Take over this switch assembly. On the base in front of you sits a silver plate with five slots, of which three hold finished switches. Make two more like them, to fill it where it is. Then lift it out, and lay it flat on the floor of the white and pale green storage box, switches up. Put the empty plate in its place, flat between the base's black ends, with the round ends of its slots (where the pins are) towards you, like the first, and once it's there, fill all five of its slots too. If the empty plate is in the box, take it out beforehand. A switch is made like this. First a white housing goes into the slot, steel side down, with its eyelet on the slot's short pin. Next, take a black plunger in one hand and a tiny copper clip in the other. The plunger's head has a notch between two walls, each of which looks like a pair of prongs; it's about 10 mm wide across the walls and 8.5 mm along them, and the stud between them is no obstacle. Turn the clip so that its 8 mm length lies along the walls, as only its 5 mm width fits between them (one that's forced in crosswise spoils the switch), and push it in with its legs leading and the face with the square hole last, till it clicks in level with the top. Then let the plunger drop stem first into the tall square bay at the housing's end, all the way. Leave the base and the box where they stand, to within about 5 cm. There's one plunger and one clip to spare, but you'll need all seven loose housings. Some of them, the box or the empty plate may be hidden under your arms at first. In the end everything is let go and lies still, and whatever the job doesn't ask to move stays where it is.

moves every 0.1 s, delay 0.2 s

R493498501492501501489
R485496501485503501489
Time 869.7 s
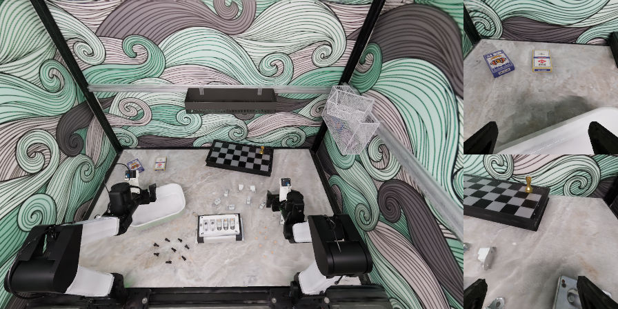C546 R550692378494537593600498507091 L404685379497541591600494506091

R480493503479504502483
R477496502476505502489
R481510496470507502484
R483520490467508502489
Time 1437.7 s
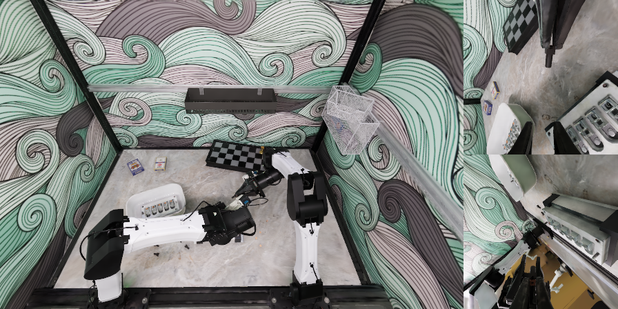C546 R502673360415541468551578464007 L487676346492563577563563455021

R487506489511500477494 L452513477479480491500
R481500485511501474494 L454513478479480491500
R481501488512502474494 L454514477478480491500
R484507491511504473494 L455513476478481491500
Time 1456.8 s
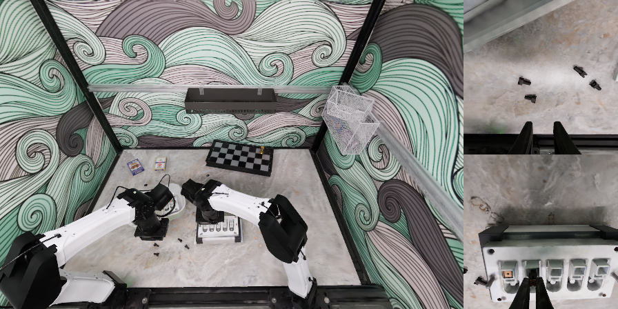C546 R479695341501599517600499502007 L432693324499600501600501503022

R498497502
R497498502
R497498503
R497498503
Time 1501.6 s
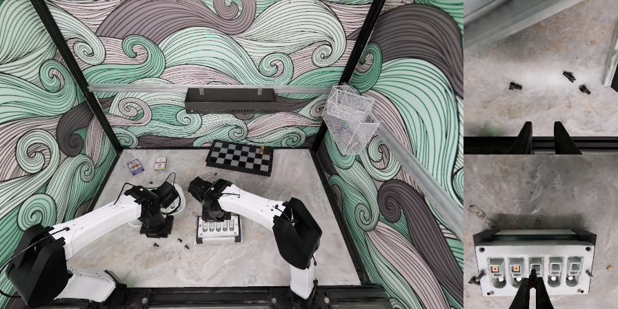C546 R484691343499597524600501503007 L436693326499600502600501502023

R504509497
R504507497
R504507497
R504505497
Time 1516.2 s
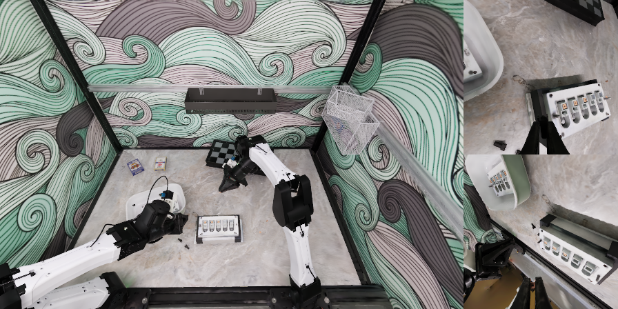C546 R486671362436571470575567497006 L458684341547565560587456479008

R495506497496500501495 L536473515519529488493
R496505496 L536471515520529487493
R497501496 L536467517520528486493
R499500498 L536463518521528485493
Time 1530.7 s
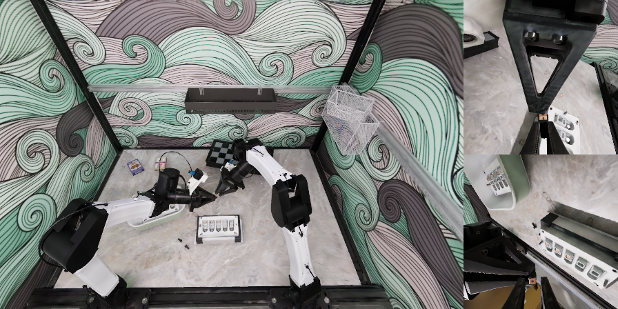C546 R484674360436569468575566495016 L483675356593532518530463412008

R497499494
R497499494
R496499493
R495497493
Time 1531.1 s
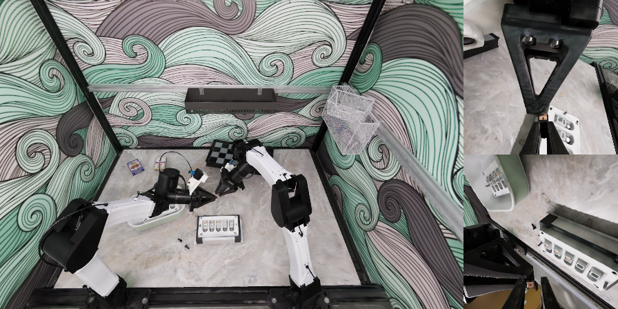C546 R484675360436569468575566494016 L483675356593532518530463412008

R496495493
R496495493 L500498501
R497495494 L500498501
R496494494 L501498501
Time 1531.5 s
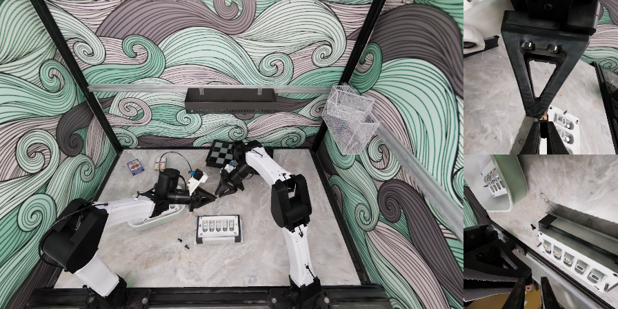C546 R483676360436569468575566493016 L483675356593533518530462412008

R497494494 L501498501
R497494494 L501498501
R498495494 L500498502
R500496497 L500498502
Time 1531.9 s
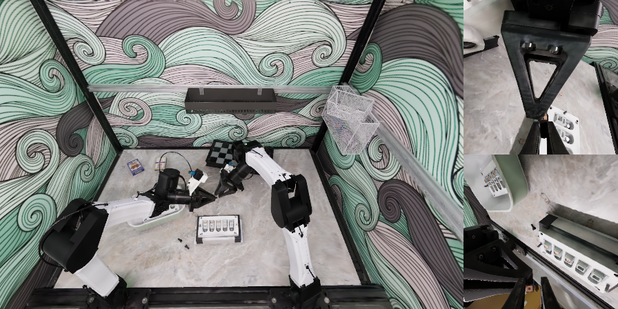C546 R482675358436569467575566494016 L483675356593533518530462412008

R500498499 L501498501
hold
hold
L500498502
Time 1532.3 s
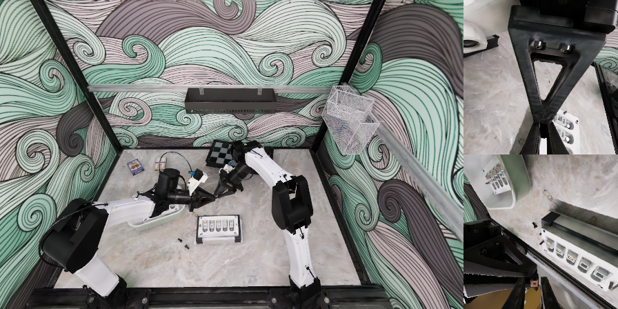C546 R482675358436570468575566494016 L483675356593533518530462412008

L500499502
R500500500499500501483
R500500500499500501483
R500499500499500501494
R500499500499500501494
R500499500499500501494
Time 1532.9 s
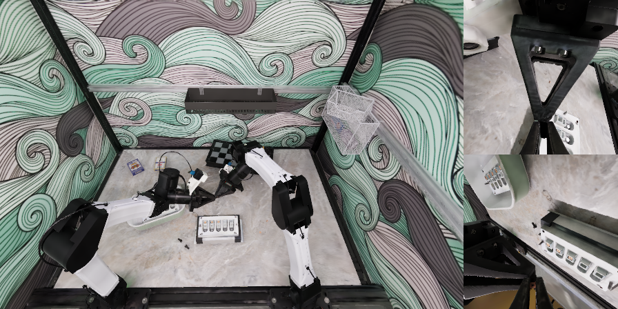C546 R483674358436569468574567494007 L484674356593532518530462412009

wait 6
L500501500500500500516
L500501500500500500516
L500501500500499500513
R501503503
R502504504
R502505503 L499501500
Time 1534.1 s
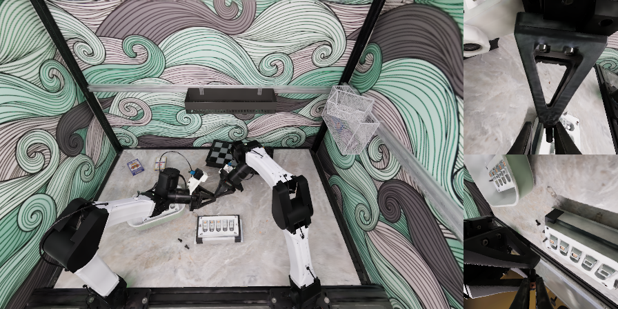C546 R482673357434567466573568493007 L484674357593532518530463412023

R507507509505500495494 L486508498495497505500
R512509515509500493494 L474515496490494509500
R514508507512501487494 L469515488488491514500
R514507497514502482494 L468509481488488517500
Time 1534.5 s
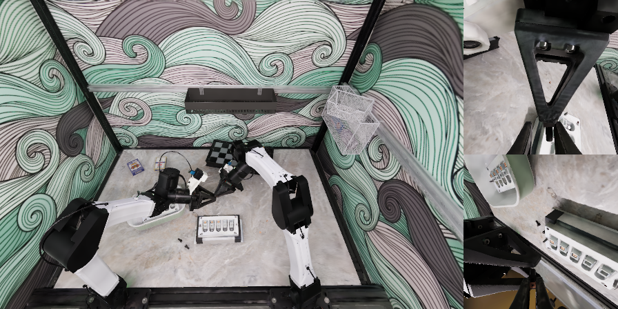C546 R483673359436570469575566496007 L481676357591536519534460415023

R515505487515504479494 L470508475487487519500
R514498483517505478494 L470511473486486520500
R512498485519506478494 L469517472483485521500
R513502489519507477494 L470519470482485522500
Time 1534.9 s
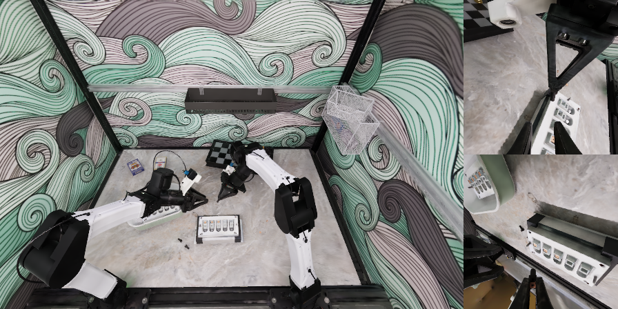C546 R486676353449583478585552502007 L473675353582551527550460423023

R514509491519508477494 L469518471482484522500
R514512494519509477494 L469515472482484522500
R514514496519509478494 L469511474484483521500
R513514500520509478494 L470507475485483521500
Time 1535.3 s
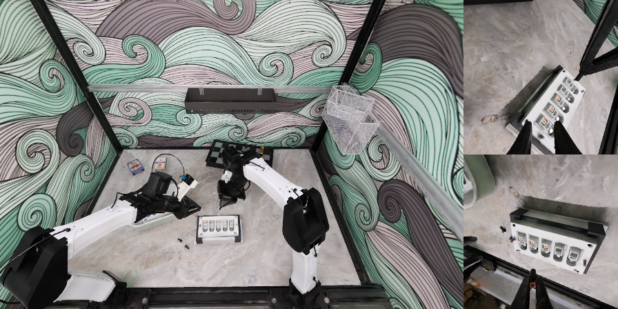C546 R489678347466593490593535506007 L467679346568567528566460436023

R511516501520509479494 L472506476486483519500
R510517501519508480494 L474504477486484518500
R507518501518508482494 L475505478486484517500
R506518502517508483494 L475504478486484517500
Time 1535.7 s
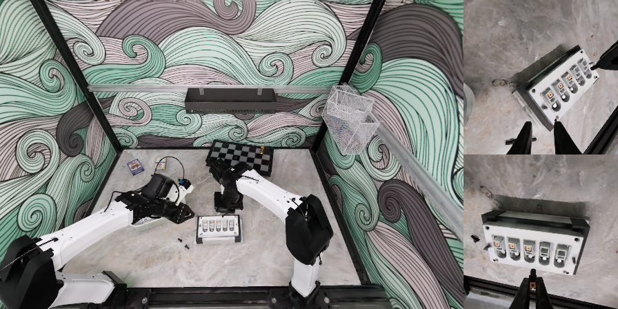C546 R490685342485599503599515507007 L461681341552581527580465452023

R505510505514507488494 L475506478486483517500
R506504509511506493494 L475508477486483517500
R507502511508505496494 L474513476485482519500
R507502509506504496494 L472517476484482520500
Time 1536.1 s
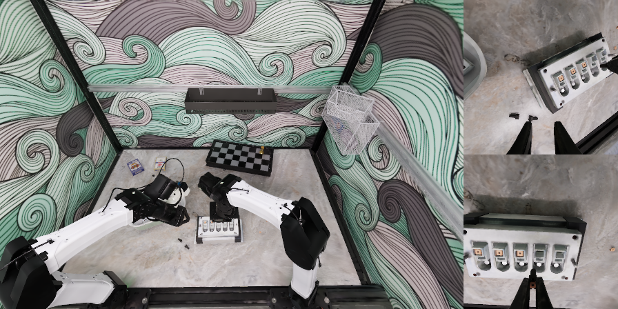C546 R490689341497599513600503506007 L456682336535591523591472469023

R507503507505504497494 L476514481487486516500
R507503506505504497494 L477513483488487516500
R506503505504503497494 L479511484489488515500
R503500504503502498494 L481511484489489515500
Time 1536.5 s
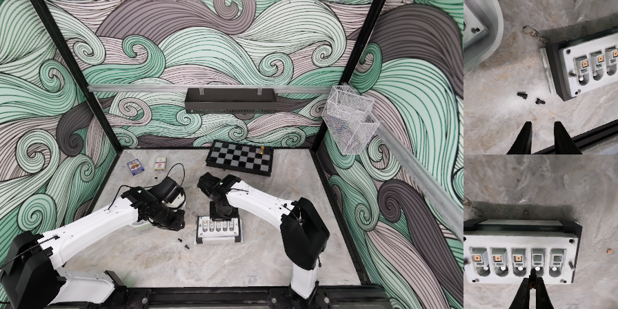C546 R491690342499599516600500503007 L451686332520597515597482485023

R501498503 L483509485492492512500
R500498501 L484508487493493511500
L486507488493493510500
R499498499 L487509489492493511500
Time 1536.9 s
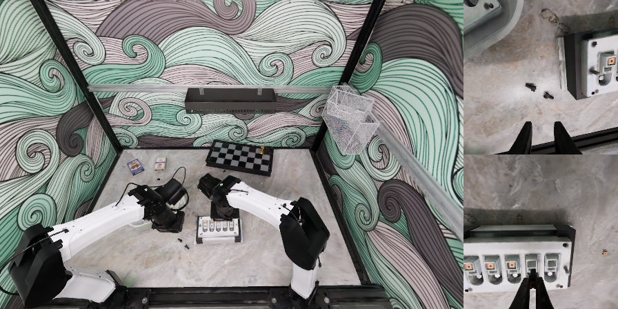C546 R492690343501598518600499502007 L449689331513599511599488492023

R499498499 L488509489492493511500
R499499499 L488508489493494511500
R498498499 L488507489494494510500
R498499500 L488504490495496509500
